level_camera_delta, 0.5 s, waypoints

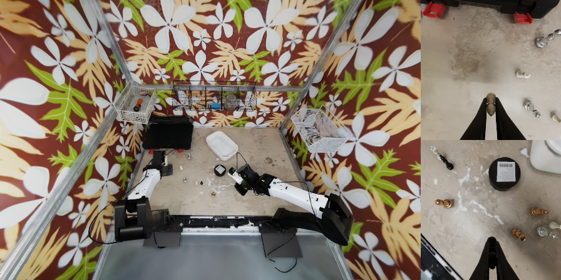R 165 809 308, -33 89 30, 67 0 74, 12. L -268 810 403, -6 89 44, 99 0 13, 16. Camera 895, 1 78 63, 100 -1 0

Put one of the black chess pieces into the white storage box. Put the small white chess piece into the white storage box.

R483469590498514498488 L500500500500500500484
